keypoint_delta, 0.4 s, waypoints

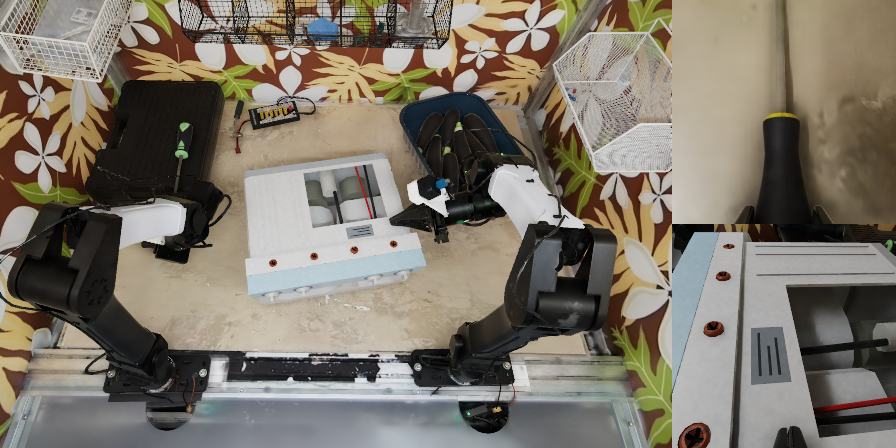R 126 653 361, -93 37 -4, -5 -3 100, 0. L -387 814 385, -63 76 17, 9 -15 98, 28. Camera 834, 1 88 48, 100 -1 0

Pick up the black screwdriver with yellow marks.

R501510497507514493506515493 L500501503491498475496490528
